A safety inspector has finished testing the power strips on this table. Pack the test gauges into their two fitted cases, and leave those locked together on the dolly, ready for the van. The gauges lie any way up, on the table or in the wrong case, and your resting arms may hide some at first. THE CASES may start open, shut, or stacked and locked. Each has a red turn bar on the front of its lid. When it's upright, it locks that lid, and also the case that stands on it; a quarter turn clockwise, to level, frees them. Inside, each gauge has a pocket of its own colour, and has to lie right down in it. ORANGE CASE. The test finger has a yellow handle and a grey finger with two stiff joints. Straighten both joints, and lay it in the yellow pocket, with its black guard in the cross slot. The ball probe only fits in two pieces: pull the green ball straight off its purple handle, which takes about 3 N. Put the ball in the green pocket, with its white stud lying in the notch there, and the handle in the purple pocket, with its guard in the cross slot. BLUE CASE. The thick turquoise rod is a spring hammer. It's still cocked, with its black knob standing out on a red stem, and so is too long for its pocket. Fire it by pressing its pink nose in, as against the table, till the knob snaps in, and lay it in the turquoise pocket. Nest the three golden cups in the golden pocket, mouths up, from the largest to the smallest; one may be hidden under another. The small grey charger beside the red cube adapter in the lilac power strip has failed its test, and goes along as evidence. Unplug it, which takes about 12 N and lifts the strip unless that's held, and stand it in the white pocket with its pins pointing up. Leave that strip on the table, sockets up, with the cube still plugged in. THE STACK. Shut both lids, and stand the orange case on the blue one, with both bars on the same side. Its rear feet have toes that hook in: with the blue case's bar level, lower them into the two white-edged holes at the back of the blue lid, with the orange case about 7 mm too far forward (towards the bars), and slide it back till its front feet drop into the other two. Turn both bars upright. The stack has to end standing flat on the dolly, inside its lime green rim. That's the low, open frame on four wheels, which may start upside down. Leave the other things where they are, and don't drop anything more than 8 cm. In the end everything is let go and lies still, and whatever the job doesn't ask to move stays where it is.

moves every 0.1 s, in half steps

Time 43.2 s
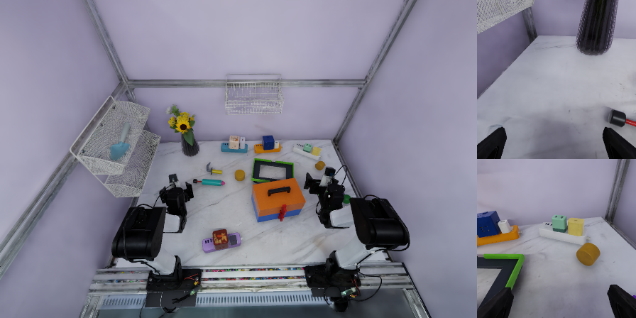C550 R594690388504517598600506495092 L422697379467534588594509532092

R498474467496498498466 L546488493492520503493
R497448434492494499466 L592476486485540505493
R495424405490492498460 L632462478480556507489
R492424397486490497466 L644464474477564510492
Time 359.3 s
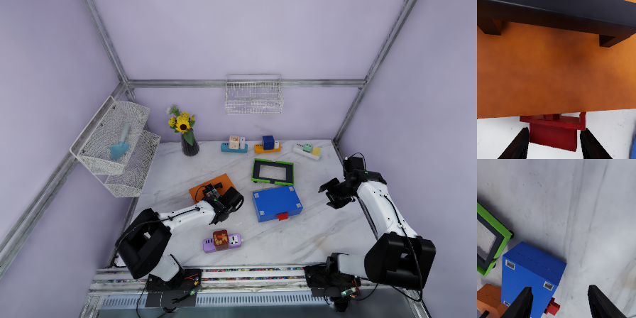C550 R589685353482593531549536421055 L479704355491584553586479547049

L490502494479498535500
L485502490479498537500
L483500489480498539500
L483498489480498539500
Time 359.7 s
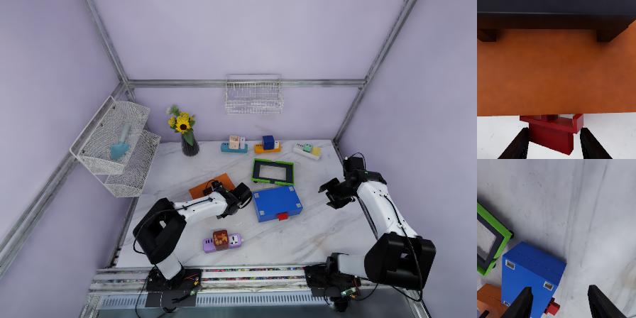C550 R589685353482593531549536421055 L479704355476586544588500548049

L481496488480498539500
L481496488480498539500
L479496487480498539500
L478498485481496536500
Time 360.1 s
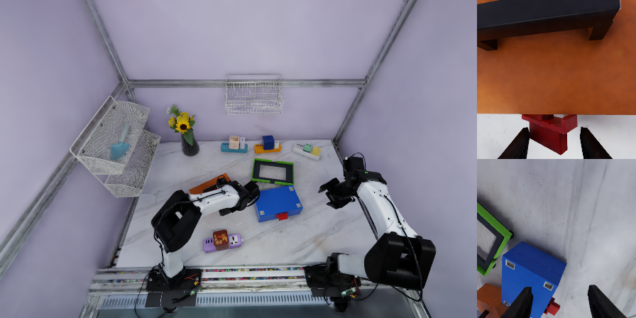C550 R589685353482593531549536421055 L480704356462585537587519546049

L474498483483496530500
L473498482487496521488
L472498484492496514488
L477498488494496510464
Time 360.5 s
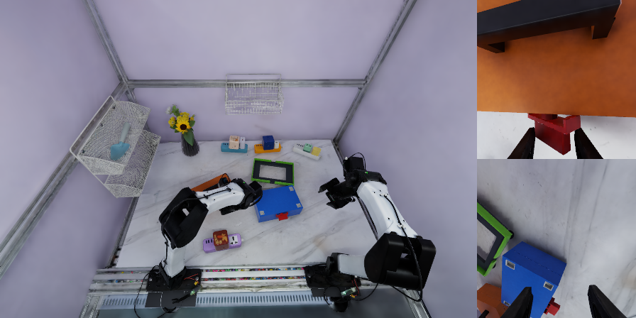C550 R589685353482593531549536421055 L479703355455583534585527545030

L479500494495496507470
L483502495496496505485
L487504495496498505500
L487502495497498503500
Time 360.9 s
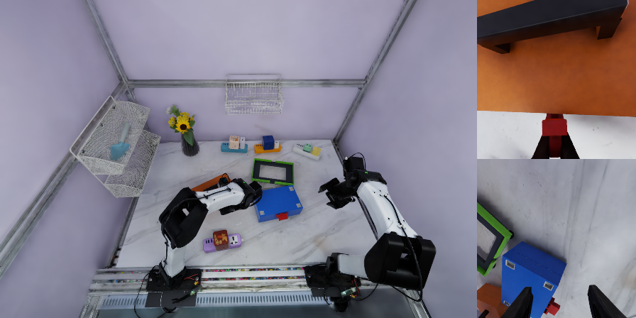C550 R589685353482593531549536421055 L478703355454582533584528545009

L488504493500498500500
L489504495505498489500
L489504495511498479500
L491504496515498467500
L491504496517498464500
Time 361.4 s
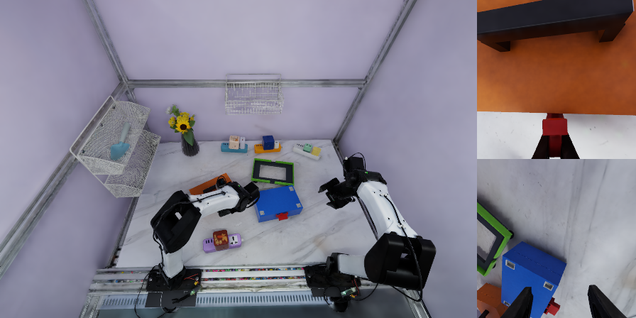C550 R589685353482593531549536421055 L478703355462584540587517547009

L494504498516498461500
L498502499517498459500
L500502500510498470500
L500502500504500480500
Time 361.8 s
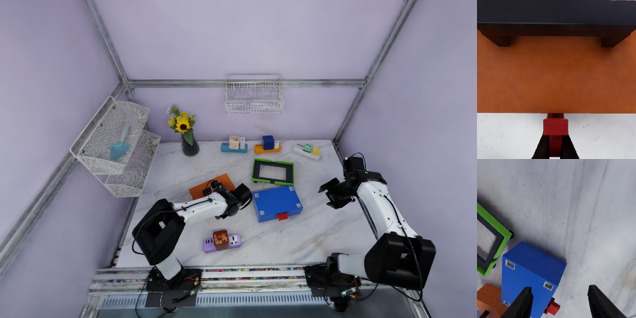C550 R589685353482593531549536421055 L477703354475585546588500548009

L500504500500500489500
L496504498499500493500
L496504498499500491500
L496504498499500491500
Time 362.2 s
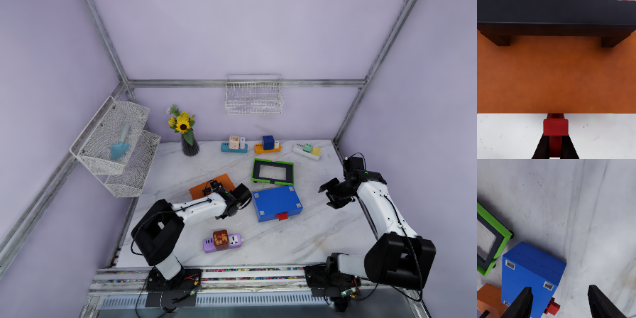C550 R589685353482593531549536421055 L477703354476585547588499547009

L498504499499498493500
L501504498498498495500
hold
hold
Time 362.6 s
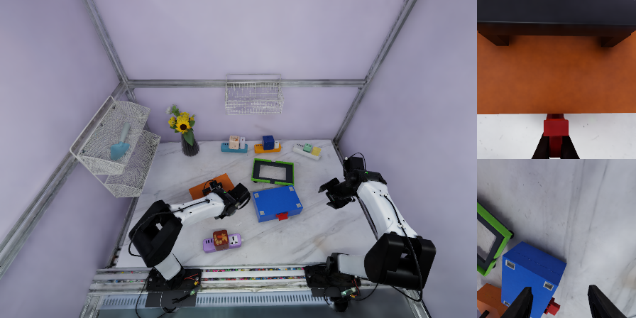C550 R589685353482593531549536421055 L477703354477586547588498547009

hold
hold
L501502498499498497535
L501502498499498497535
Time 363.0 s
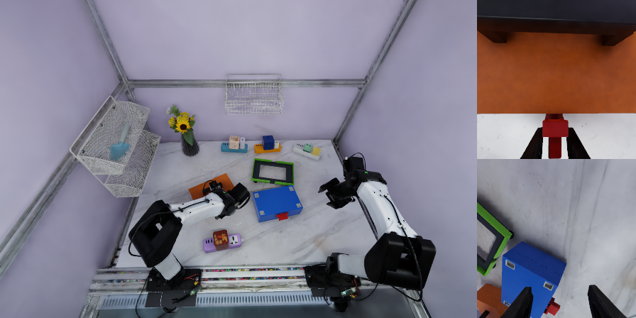C550 R589685353482593531549536421055 L477704355479586546588495548033

L499498497499500502521
L497492497
L500468483500502506500
L508442471500502506500
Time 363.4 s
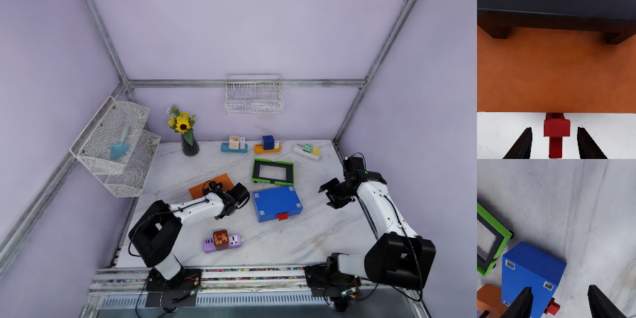C550 R589685353482593531549536421055 L477703354479587545587495549043

L510424470502510505500
L510416476505516504500
L494432489506528507500
L486448498505540509500
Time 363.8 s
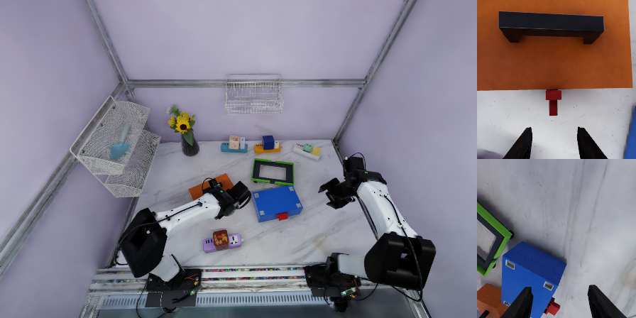C550 R589685353482593531549536421055 L479693351485586548590492543043

L484458508504550510500
L480468511504556510500
L482472518504560510500
L488472519505562509500
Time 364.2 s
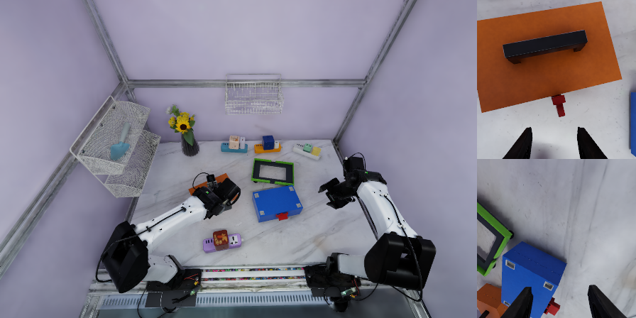C550 R589685353482593531549536421055 L475688352494585552597493523043

L494470521507564509500
L496470520508566507500
L495472522508570507500
L493474523509572506500
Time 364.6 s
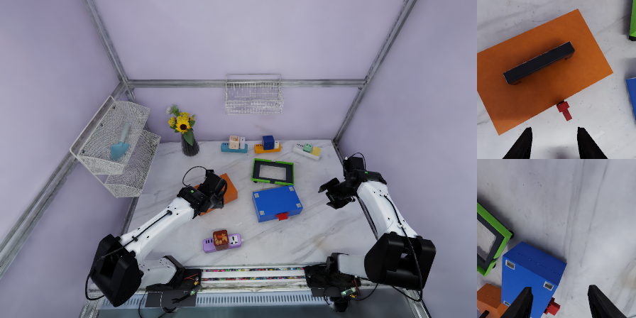C550 R589685353482593531549536421055 L471684355507585553600493497043

L491476527510578506500
L492480529513582505500
L491484533513588505500
L491486533514592503500
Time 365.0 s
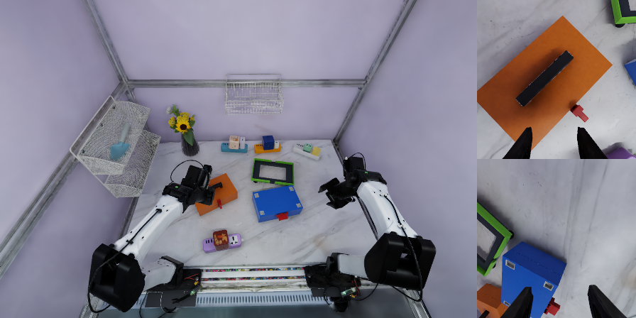C550 R589685353482593531549536421055 L465682359522584549594494467043

L489490537516598504500
L492488542516602502500
L493484545517604500500
L492484540518604499500
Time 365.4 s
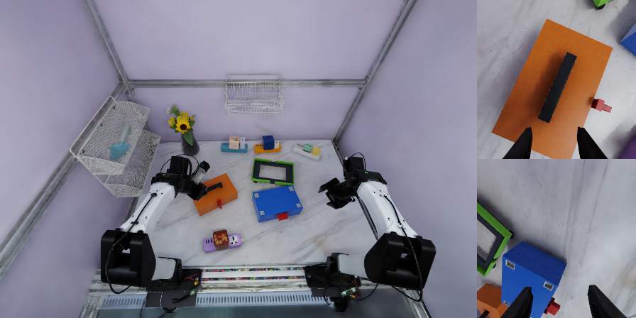C550 R589685353482593531549536421055 L459683366539583538575495434043

L508498529516586498500
L524512516514566497500
L532508502510544496500
L526498504509530495500
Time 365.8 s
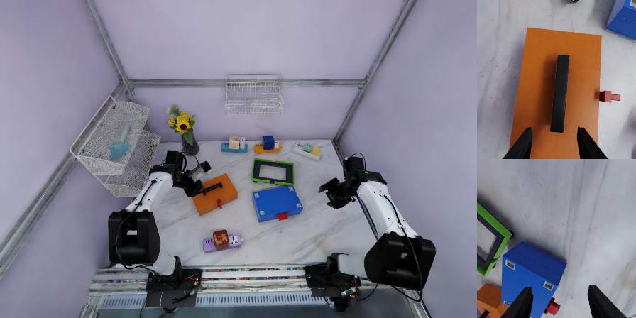C550 R589685353482593531549536421055 L459685368549582530554498416043

L520492504506520496500
L517494505505514498500
L516494504503512497500
L515492506503510497500
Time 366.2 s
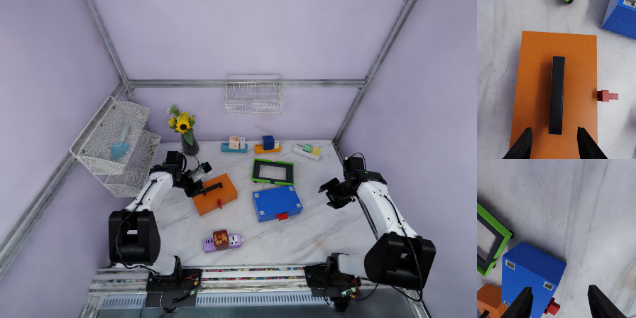C550 R589685353482593531549536421055 L460685368551581529551499414043

L512492507503508497500
L509494506503506497500
L506498500
L504500500
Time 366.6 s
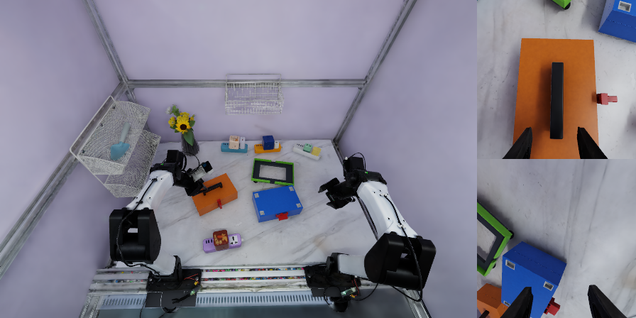C550 R589685353482593531549536421055 L461684369553580528548499412043

hold
hold
hold
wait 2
L510518506499500502495
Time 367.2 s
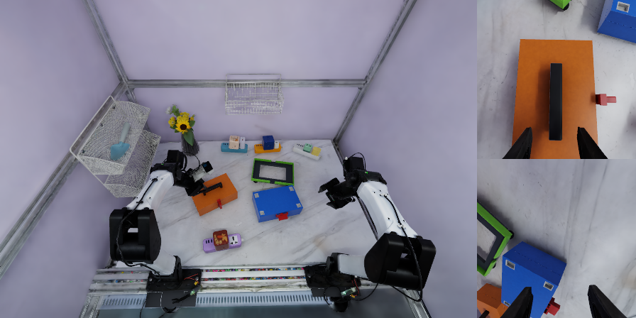C550 R589685353482593531549536421055 L461685369553580528548499412042

L521534511500500500495
L521534513
L517540511499496502495
L513540510497494501495
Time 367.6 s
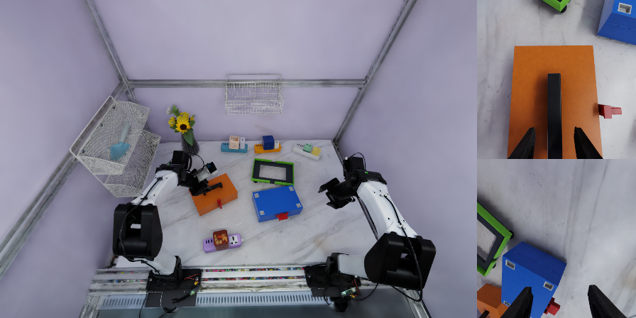C550 R589685353482593531549536421055 L466688371554579527546499411036

L513542510
L506538507497494503500
L502534505498494504500
L500530504500494504500
